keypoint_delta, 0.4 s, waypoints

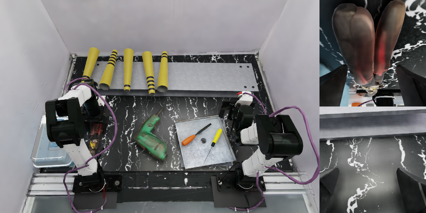R 358 902 534, 10 35 93, 99 -1 -10, 90. L -311 917 429, -1 99 -11, 100 1 -3, 77. Camera 940, -1 86 51, 100 1 0

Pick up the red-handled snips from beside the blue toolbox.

R500500500 L500506498495501498504500497
